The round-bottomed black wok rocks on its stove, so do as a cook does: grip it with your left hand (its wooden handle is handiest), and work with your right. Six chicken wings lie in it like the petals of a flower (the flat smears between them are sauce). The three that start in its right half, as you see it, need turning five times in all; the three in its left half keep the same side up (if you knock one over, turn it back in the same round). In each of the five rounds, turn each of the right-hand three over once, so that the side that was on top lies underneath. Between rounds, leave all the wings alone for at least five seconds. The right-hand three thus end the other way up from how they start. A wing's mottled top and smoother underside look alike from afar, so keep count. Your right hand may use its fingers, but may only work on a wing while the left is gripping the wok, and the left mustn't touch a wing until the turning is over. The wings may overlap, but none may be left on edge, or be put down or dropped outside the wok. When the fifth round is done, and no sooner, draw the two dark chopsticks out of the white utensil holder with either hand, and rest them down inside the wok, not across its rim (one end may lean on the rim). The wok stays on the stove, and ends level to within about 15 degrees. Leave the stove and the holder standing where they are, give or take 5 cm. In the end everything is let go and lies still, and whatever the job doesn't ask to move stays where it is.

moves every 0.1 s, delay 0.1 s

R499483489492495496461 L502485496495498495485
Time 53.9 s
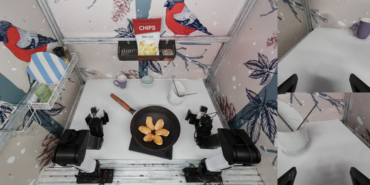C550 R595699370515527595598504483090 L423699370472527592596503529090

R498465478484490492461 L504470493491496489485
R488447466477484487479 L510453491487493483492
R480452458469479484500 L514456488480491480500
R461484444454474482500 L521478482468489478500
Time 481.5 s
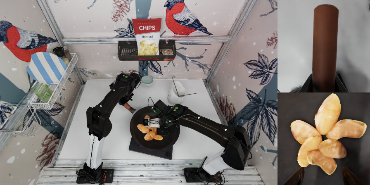C550 R527690334481597517502483599063 L468680376472594519561502579031

R500511520501440480500
R502513518499442481500
R504514516498443481500
R506516511496447483500
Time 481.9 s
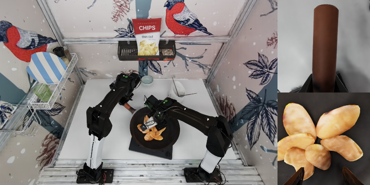C550 R523694344491599513440485578063 L468680376472594519561502579031

R509516506495450484500
R512511501495465488500
R513505499496479491500
R513500498497489494500
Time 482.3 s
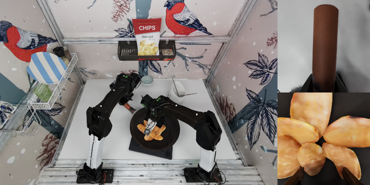C550 R522699347498600509411494546063 L468680376472594519561502579031

R511499498497495495500
R511500498497498496500
R511500498497499496500
R510501498497500496500
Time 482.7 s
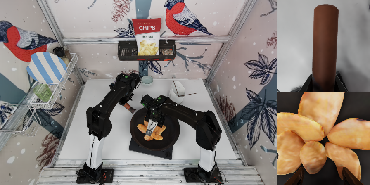C550 R523699347499600508408496540063 L468680376472594519561502579031

R507501498498500497500
R503501498
hold
hold
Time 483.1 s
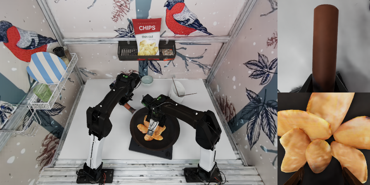C550 R525699347502600506408500539063 L468680376472594519561502579031

hold
hold
R501504499498505491494
R503507498496510482494
R504511499497510484495
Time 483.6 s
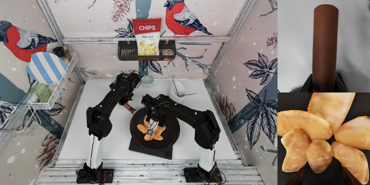C550 R525699347506600505409503541059 L468680376472594519561502579031

R507513495498507488500
R509510493499504494500
R506512496499503497500
R505514497499502497500
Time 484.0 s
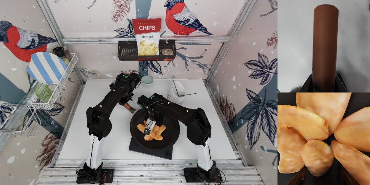C550 R525702348516599502412513546056 L468680376472594519561502579031

R502514499
R501511499
R500510499
R499509499
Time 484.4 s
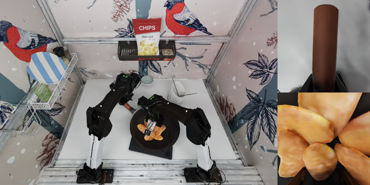C550 R526704348518598502413515546056 L468680376472594519561502579031

R499509499
R499508499
R499508499
R498506500
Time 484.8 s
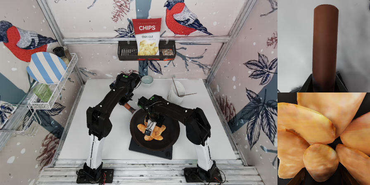C550 R527704348519598502413516546056 L468680376472594519561502579031

R498504500
R498504500
R498503500
R498503500
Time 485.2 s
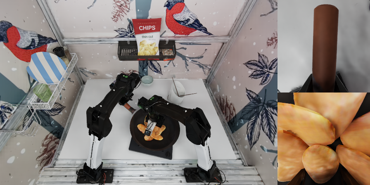C550 R527705348519598502413516547056 L468680376472594519561502579031

R498502499
R499502499
R499502499
R499502499
R499502499
R499502499
R499502499
R499502499
R499502499
R500502499
R500503498499500501495
R500504497499500501495
R500504497499499500492
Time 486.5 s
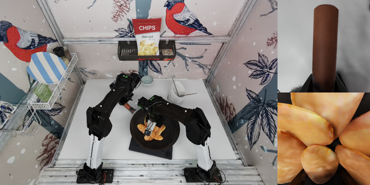C550 R527705348518598503413515548053 L468680376472594519561502579031

R501504497499500500492
R502504497498500499492
R503503496498500498492
R504503495498500498492
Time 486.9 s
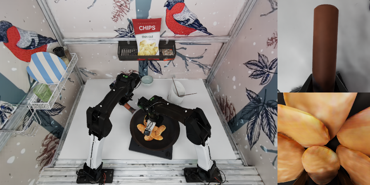C550 R526706348517599504413513548044 L468680376472594519561502579031

R504503496498499498495
R504503496498500498495
R504503496498500498506
R504503496
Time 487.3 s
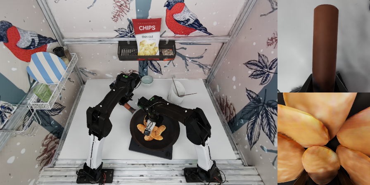C550 R526706348517599504413513548043 L468680376472594519561502579031

R504501495
R504499494
R504492494
R504485494
R504485494
R504485495498499498500
R504485495
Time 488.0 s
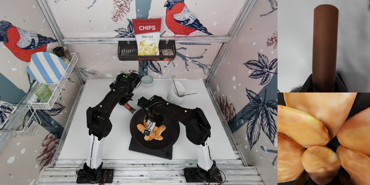C550 R526706348517598503413514548043 L468680376472594519561502579031

R504485495
R504485495
R504485496
R503486496
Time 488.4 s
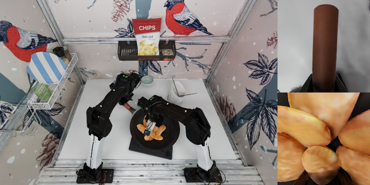C550 R526705348518598502413515548043 L468680376472594519561502579031

R502489498
R501492498
R501494499
R500495500
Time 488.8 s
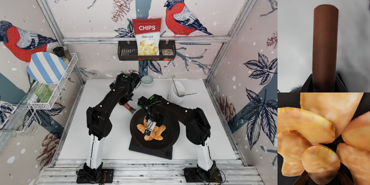C550 R527703347519598501414517548043 L468680376472594519561502579031

R499495501
R499495502
R499496502
R499497501
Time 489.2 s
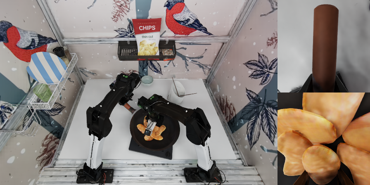C550 R527703347519598501414517547043 L468680376472594519561502579031

R499498501
hold
hold
hold
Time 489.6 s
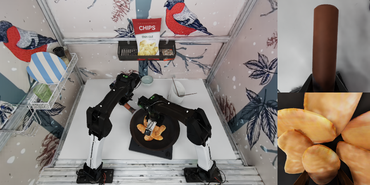C550 R527702347519598501413516547043 L468680376472594519561502579031

R500498502506507505500
R500496503511514509500
R500495503516522515500
R498495506518527519500
R495500509519530522500
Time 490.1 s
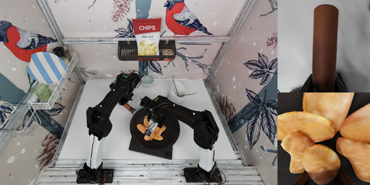C550 R528700346513599507416507554043 L468680376472594519561502579031

R493504512519532525500
R491507514517531525500
R490507515516530526500
R489508518512522520500
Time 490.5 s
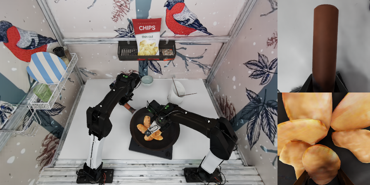C550 R530700344496597523437479575043 L468680376472594519561502579031

R489511520508515514500
R491514519504509508500
R494517516503506505500
R498518512501505503514
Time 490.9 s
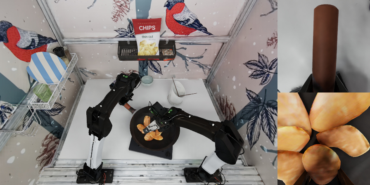C550 R527700346487594532449466579043 L468680376472594519561502579031

R501518510500505501513
R501515509500505501508
R500514508500504501500
R501515507499504501500
